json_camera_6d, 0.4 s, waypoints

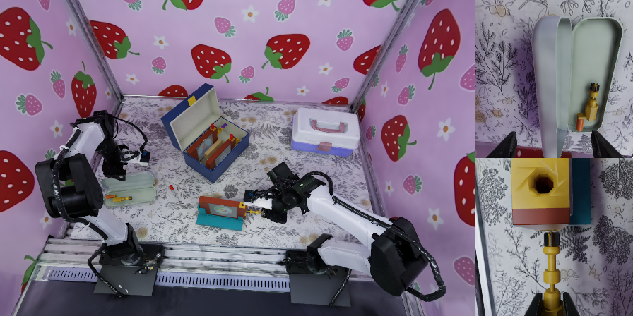R 93 186 873, -42 45 79, 17 -82 55, 18. L -411 46 929, -2 56 83, 13 82 -55, 64. Camera 911, 1 -56 -83
{"right": {"position": [0.093, 0.186, 0.873], "rotation": [-0.894, -0.361, -0.266, 0.167, -0.818, 0.551], "gripper": 0.018}, "left": {"position": [-0.411, 0.046, 0.929], "rotation": [0.992, -0.095, 0.082, 0.125, 0.824, -0.553], "gripper": 0.064}}

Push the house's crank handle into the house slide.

{"right": {"position": [0.085, 0.187, 0.875], "rotation": [-0.898, -0.354, -0.261, 0.162, -0.818, 0.552], "gripper": 0.000}, "left": {"position": [-0.411, 0.046, 0.928], "rotation": [0.991, -0.102, 0.081, 0.130, 0.823, -0.553], "gripper": 0.065}}
